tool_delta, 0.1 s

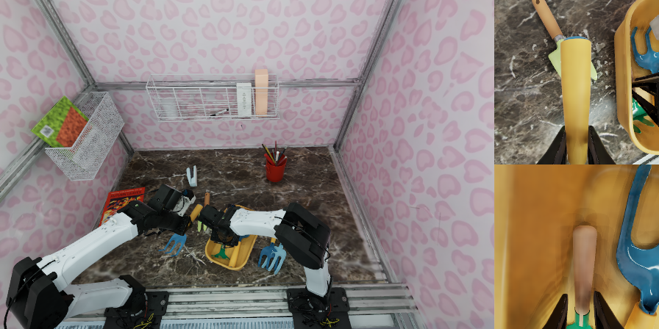R -102 841 359, -16 96 23, 97 20 -14, 28. L -233 750 374, 28 90 32, 90 -13 -42, 18. Camera 873, -1 75 66, 100 2 0

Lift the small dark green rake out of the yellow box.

R499506513498499499495 L500500500500500500482
